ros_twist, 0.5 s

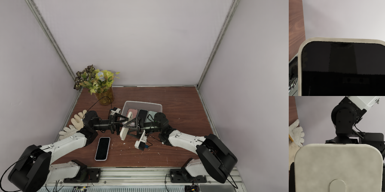R 180 33 242, -7 100 -5, 2 5 100, 76. L 216 41 238, 6 -100 -3, 3 -3 100, 93. Camera -132 -70 871, 66 1 -75, 0 -100 -2

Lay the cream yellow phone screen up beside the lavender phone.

right_twist: {linear: {x: 0.000, y: 0.000, z: 0.000}, angular: {x: 0.00, y: 0.00, z: 0.00}}
right_gripper: {position: 0.060}
left_twist: {linear: {x: 0.001, y: 0.000, z: 0.001}, angular: {x: 0.00, y: 0.00, z: 0.00}}
left_gripper: {position: 0.094}
